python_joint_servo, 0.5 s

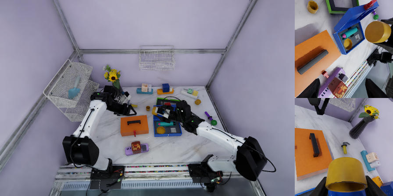R joints 36 75 48 5 -19 -41, 302 -15 222, 52 78 -36, 81 -30 51, 55. L joints -6 87 84 -74 42 8, 285 156 234, 10 -69 -72, -38 -69 61, 70. Camera -128 63 874, 64 -1 -77, -2 -100 0
right.servo_j([0.627, 1.312, 0.841, 0.087, -0.333, -0.714])
right.gripper.move(0.055)
left.servo_j([-0.108, 1.524, 1.474, -1.285, 0.736, 0.140])
left.gripper.move(0.070)

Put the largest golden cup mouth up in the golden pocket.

right.servo_j([0.706, 1.524, 1.218, -0.675, -0.174, -1.329])
right.gripper.move(0.041)
left.servo_j([-0.090, 1.442, 1.408, -1.272, 0.558, 0.115])
left.gripper.move(0.071)
